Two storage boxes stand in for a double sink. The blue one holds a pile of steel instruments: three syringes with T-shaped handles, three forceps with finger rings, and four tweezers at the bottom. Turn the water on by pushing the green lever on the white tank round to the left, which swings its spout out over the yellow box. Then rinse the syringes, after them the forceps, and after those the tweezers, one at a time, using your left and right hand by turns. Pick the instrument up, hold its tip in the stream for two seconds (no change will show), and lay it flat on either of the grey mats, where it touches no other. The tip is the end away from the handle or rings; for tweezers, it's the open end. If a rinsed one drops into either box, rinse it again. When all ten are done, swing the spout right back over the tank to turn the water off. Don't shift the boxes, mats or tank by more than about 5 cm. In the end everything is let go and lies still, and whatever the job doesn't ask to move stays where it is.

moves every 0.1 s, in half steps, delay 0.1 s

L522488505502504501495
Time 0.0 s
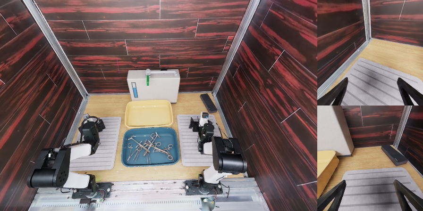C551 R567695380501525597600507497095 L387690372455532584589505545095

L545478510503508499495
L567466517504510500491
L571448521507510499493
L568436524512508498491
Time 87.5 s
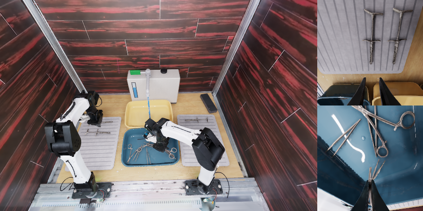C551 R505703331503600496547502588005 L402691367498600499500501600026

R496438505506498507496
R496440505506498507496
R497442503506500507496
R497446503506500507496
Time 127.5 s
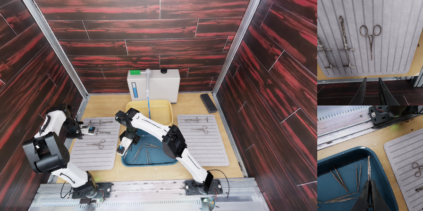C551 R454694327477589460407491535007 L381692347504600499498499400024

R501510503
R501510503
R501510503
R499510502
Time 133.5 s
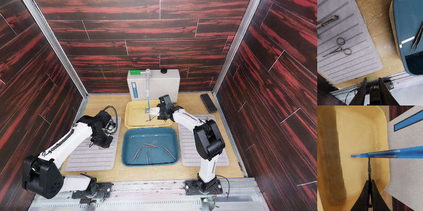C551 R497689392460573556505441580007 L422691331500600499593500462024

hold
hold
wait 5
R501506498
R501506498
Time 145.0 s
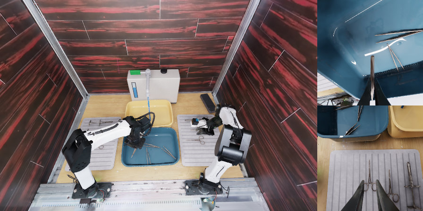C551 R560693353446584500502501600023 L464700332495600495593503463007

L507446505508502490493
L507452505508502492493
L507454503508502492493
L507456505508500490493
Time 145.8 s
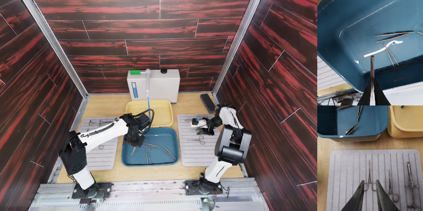C551 R560693353446584500502501600023 L465694333499600499593501463007

hold
L499504497
L500504500
L500504500
L500504500
L500504500
hold
L500504500
L500504500
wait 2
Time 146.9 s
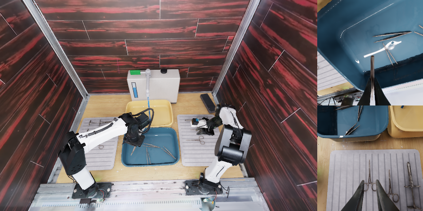C551 R560693353446584500502501600023 L465693333499600499593500463007

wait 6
R490500492498504488500 L501502522500486496493
R483498484496508474500 L504502547501472492493
R477498477496510464500 L506500572502460486493
R474492478497512455500 L511492587505452483493
R483496480498516454500 L514488591506450481493
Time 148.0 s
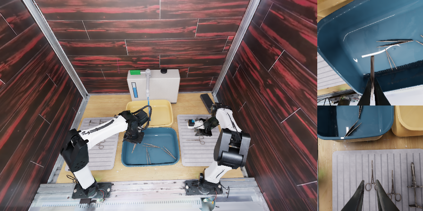C551 R556692350455589499503503600023 L464694339502600498597498474007

R486502481496520453500 L517488589504450480493
R491504481496522453500 L517490588504450480493
R493502482497522451500 L516490587502450479493
R493500482498522449500 L516490587502448479493
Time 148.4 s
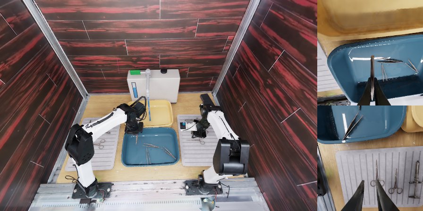C551 R552691346473596498507504600023 L465694351509600500599491495007

R493498482499522450500 L515488589505448478493
R502498486500520463500 L514488591504448480493
R512496492501516477500 L514488591504448480493
R517496496504512486500 L513488592504448480493
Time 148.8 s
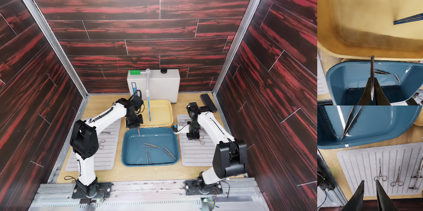C551 R547692343495600497513504599023 L465694365517598504596482522007

R513494499503508493500 L512490590502446479493
R510494498502504494500 L512490590502446479493
R507494499 L511490592503446477493
R505496498 L511490592503446477493
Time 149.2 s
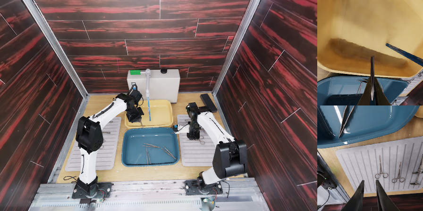C551 R549692343499600497517503598023 L466693376523597509587476542007

R503498499 L509488591504448480493
L508490568503460484493
L507490561504464486493
L505490554502466486493
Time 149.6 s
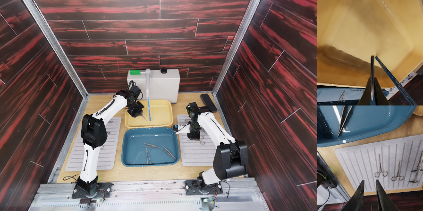C551 R549691343500600498518502598023 L468693388527595516573469561007

L505490556504468486493
L503492549503472488493
L502492542502476490493
L503492538503480493493
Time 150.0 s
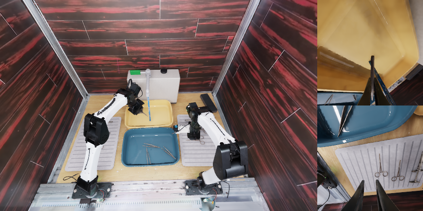C551 R549691343500600498518502598023 L468693395529593521561465571007

L500492535503482493493
L498494532500482494493
L496496531500482494494
L497496529500484494493
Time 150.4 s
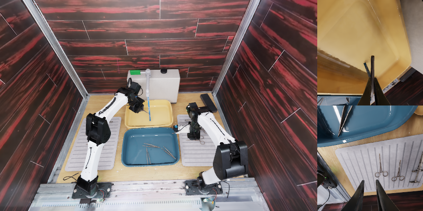C551 R549691343500600498518502598023 L469693398530592523556463574007

L496498524500486496494
L497498518502488496494
L496498514502492496494
L496498509501494498494
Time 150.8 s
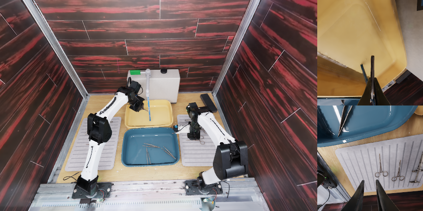C551 R549691343500600498518502598023 L469693401531592525551462577007

L496498509
L496498509
L496498509
L496498509
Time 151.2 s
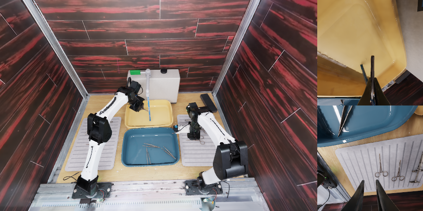C551 R549691343500600498518502598023 L469693401531592525550462578007

L498498510
L499498508
L502498505
hold
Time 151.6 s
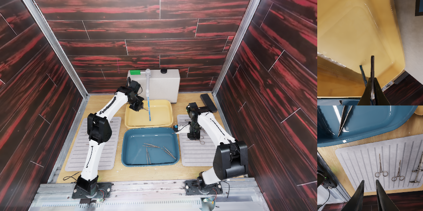C551 R549691343500600498518502598023 L469692402531592526549462578007

hold
hold
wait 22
L481502483497496501494
L463502465495492502494
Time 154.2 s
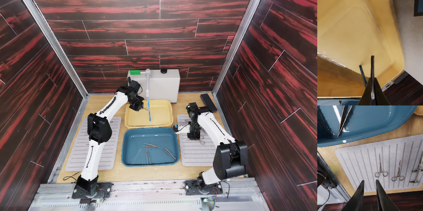C551 R549691343500600498518502598023 L469693402531592526549461578007

L445500446494488504494
L434472446499486502494
L432446456506484500494
L431444458508484501500
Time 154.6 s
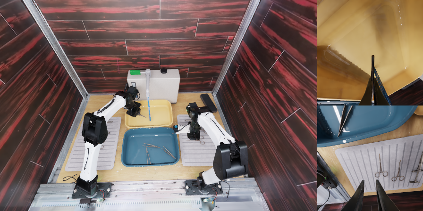C551 R549691343500600498518502598023 L462699393527595518547471584004

L429460453505484504500
L427474446500484504500
L426480443500484506496
L426480443500484506496
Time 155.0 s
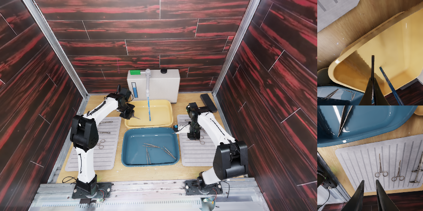C551 R549691343500600498518502598023 L452696385524595518541473587004

L427478441500484506496
L427476441500484506496
L426480438498484506496
L427482437497484507496
